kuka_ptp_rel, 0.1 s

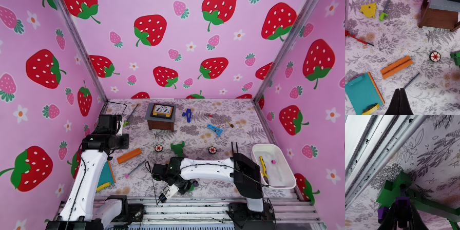R joints 75 114 86 -70 9 -56, 114 22 62, 12 -14 -98, 75 66 0, 17. L joints -1 61 65 -62 0 -1, 264 302 222, 50 0 -86, 0 -100 0, 0. Camera -122 61 885, 64 0 -77, -1 -100 -1

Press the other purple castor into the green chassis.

R: PTP_REL {A1 0.04, A2 0.12, A3 -0.25, A4 0.43, A5 -0.05, A6 0.04}
R: GRIP(0.0)
